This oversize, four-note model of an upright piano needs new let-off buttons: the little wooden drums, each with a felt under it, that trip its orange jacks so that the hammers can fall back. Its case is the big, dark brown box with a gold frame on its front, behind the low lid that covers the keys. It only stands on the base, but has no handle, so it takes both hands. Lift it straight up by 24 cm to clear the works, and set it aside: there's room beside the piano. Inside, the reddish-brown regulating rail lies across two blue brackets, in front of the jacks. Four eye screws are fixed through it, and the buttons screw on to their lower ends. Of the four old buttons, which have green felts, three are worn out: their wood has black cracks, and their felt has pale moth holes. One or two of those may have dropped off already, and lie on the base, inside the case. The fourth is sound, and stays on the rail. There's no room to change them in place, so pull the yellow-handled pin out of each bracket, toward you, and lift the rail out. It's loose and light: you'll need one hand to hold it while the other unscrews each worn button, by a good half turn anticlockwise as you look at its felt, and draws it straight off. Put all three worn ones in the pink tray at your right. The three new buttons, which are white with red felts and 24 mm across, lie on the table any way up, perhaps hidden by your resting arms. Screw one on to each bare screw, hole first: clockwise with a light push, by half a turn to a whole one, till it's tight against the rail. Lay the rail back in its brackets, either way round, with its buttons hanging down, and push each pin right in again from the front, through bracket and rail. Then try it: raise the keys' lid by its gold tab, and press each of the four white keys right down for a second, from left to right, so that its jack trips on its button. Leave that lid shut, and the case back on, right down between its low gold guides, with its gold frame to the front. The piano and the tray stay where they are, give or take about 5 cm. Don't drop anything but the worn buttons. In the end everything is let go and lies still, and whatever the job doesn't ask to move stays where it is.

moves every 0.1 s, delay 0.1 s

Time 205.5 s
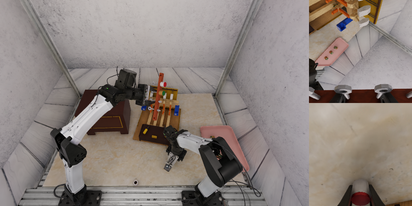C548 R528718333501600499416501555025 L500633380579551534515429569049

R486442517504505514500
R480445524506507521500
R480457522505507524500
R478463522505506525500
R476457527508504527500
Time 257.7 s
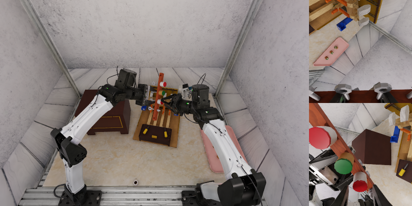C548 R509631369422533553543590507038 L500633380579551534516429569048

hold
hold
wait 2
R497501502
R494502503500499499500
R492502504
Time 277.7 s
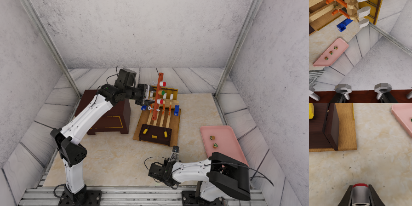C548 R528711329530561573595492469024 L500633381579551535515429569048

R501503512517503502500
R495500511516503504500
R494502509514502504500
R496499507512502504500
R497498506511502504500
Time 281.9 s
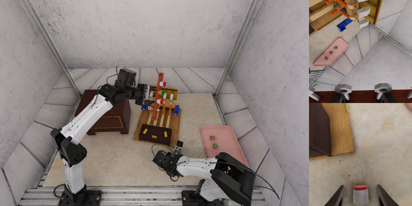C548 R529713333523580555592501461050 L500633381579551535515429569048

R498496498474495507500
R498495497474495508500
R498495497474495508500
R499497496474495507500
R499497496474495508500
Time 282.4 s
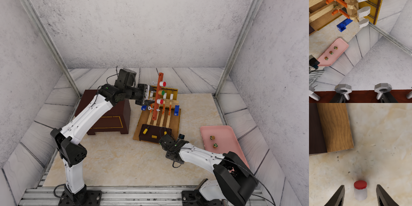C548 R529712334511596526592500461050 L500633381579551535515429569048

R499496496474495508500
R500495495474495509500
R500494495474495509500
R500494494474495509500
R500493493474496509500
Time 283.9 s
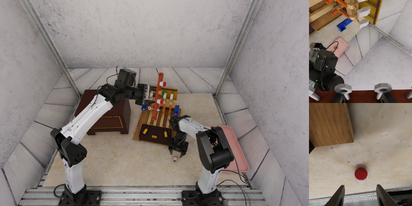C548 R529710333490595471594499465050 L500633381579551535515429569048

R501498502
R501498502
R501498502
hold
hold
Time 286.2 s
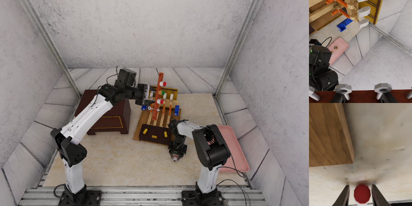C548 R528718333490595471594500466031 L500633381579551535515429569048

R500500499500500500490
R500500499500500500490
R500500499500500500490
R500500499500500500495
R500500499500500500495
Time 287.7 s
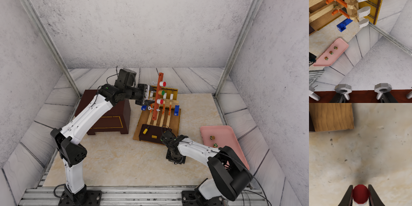C548 R528715329509598517595496470024 L500633381579551535515429569048

R501490519534505493500
R501489520534505493500
R501487521535505494500
R501487520535506494500
R501487518535506494500
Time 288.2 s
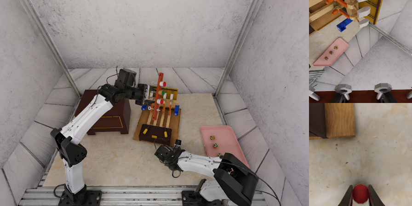C548 R528715329520585548595494470024 L500633381579551535515429569048

R501488516535506494500
R502491515535505494500
R502495513534505495500
R502495512526505498500
R501498509519505501500
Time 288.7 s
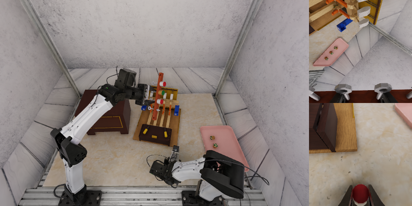C548 R528714332530558576595493468024 L500633381579551535515429569048

R500501506514504503500
R499504505512502501500
R499506503511502500500
R499508502509502501500
R499508501505502502500
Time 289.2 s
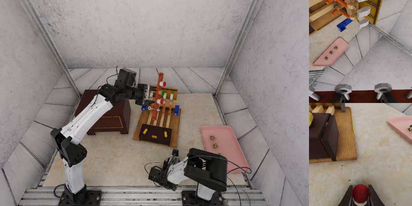C548 R529714334533542584594495465024 L500633381579551535515429569048

R499507500501501504500
R499507499498501505500
R499508498497501504500
R499508498496501503500
R499507498496501503500
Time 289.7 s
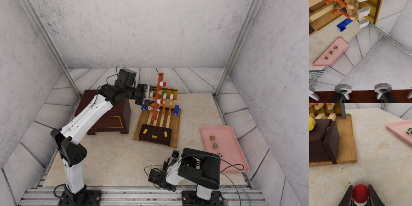C548 R529714334533539586594498465024 L500633381579551535515429569048

R499507498496501502500
R499507498496501502500
R499507498496501502500
R499507498496500502500
R498507498496500502500
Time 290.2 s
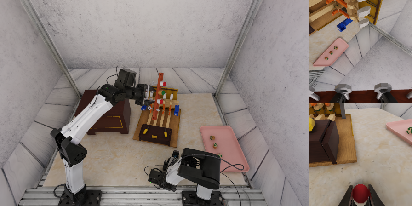C548 R529714334533539586593499464024 L500633381579551535515429569048

R498507498496500501500
R499507498496500501500
R499507498496500501527
R499507498496500501527
R500502500499500500517
R501495502
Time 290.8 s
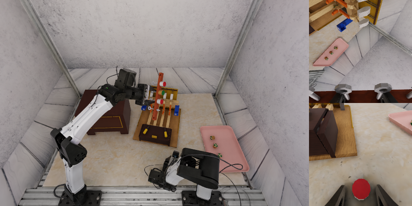C548 R528718333532545583593499464049 L500633381579551535515429569048

R501495502
R501495502
R500487497500502500500
R498478492498503502500
R498478493493508507500
R498481497490511511500
R504489499486514512500
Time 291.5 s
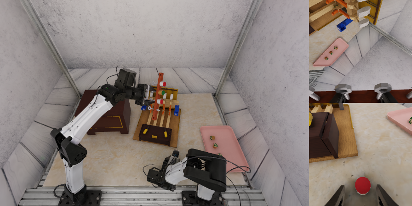C548 R526713332532552579591505460049 L500633381579551535515429569048

R507494499484515512500
R504495498483514513500
R501494498483513514500
R499494499483513514505
R499493499483513514505
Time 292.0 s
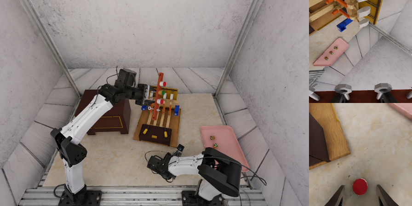C548 R528713332534573559580510441051 L500633381579551535515429569048

R498494499482513515500
R498493498483513515500
R497492498483512515500
R496492498483512515500
R496491498483512516500
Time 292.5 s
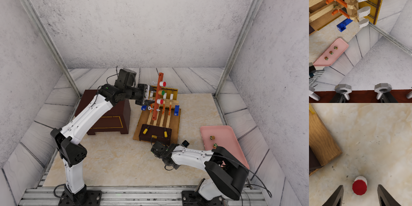C548 R529712332527590535564510424054 L500633381579551535515429569048

R496491498483512516500
R496491498483511516500
R496491498483511516500
R496492498482511516500
R495493497482511516500
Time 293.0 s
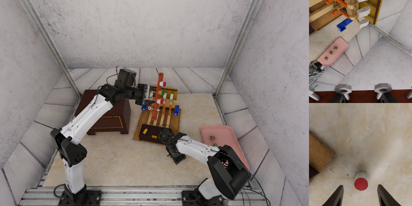C548 R529711333511599512546505411054 L500633381579551535515429569048

R495494496486483509500
R495494496491455504500
R496494497495433501500
R497494500498422500500
R498494503500417500500
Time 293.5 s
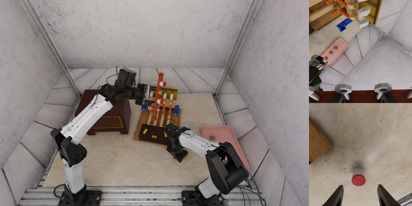C548 R528711331501600499579499438054 L500633381579551535515429569048

R499494504501415500500
R499494504501414500500
R499494504501413499500
R499494504501413500500
R499494505501413500500
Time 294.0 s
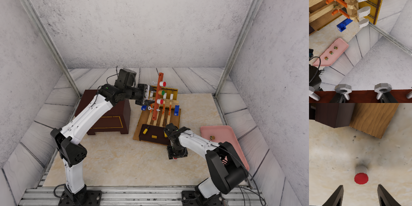C548 R528711331500600499594500534054 L500633381579551535515429569048

R500494505502413500500
R499494505502412500500
R499494505502412500500
R499494505502412500500
R500494506502412500500
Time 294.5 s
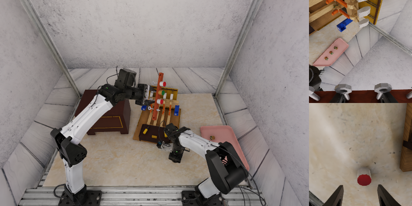C548 R528711331500600499519501598054 L500633381579551535515429569048

R500494506502413500500
R499494506502413500500
R499494506502413500500
R499494506502436500500
R499494506502460499500
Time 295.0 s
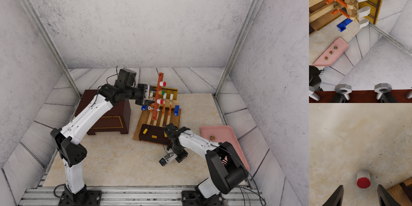C548 R528711331500600498428501570054 L500633381579551535515429569048

R499494506502479499500
R499494506502489499500
R500494506502494499500
R500494506502497499500
R501495504
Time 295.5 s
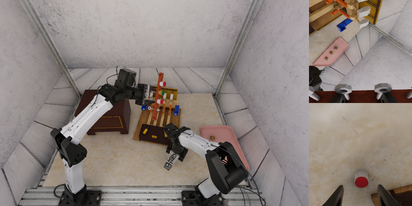C548 R527710332500600500417500556054 L500633381579551535515429569048

R502497501
R502499498
R502500498
hold
hold
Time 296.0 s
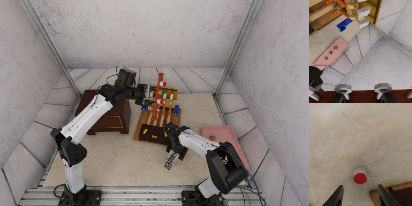C548 R528709332501600500417501555054 L500633381579551535515429569048

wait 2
R499510502
R499520503
R499528503
R501531501
R501522501
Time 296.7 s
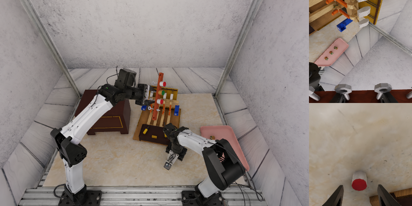C548 R528715332502600498417503555054 L500633381579551535515429569048

R500513503
R499506503
R500506500
R501506498500500500495
R502506498500500500495
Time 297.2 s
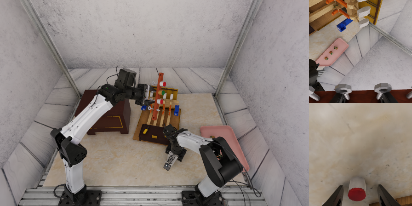C548 R527717334501600501417500556052 L500633381579551535515429569048

R502505497499500500493
R501503498499500500493
R501501499500500500493
R500500499500500500493
R500500499500500500493
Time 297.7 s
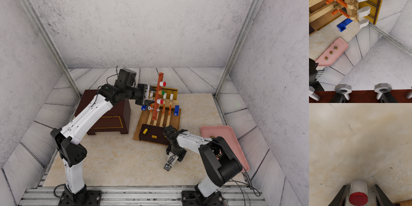C548 R528719333501600500417501556040 L500633381579551535515429569048

R500499500500500500493
R500499500500500500493
R500499500500500500493
R500499500500500500493
R500499500500500500493
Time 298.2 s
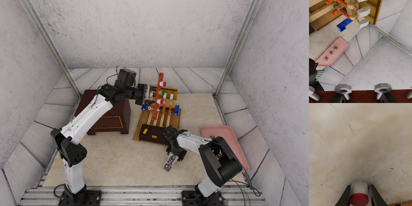C548 R528719333501600500417501556027 L500633381579551535515429569048

R500499500500500500493
R500499500500500500493
R500499500500500500495
R500499500500500500495
R497476503501501503506
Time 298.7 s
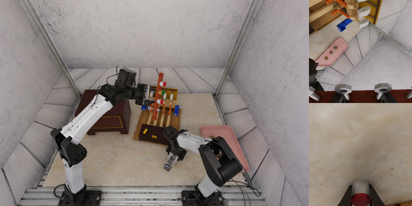C548 R528719333501600500417501556025 L500633381579551535515429569048

R495454506502502506500
R488444514505504513500
R481446519507505519500
R480458517506505522500
R479464517506504524500
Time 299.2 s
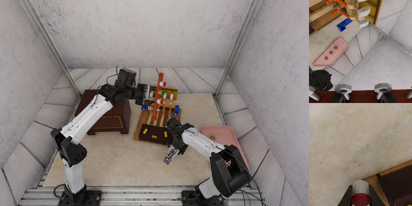C548 R525702339488599509421485560025 L500633381579551535515429569048

R477459521509503526500
R475453526512502527500
R475446529515501528500
R476443529516500528500
R478439527517499528500
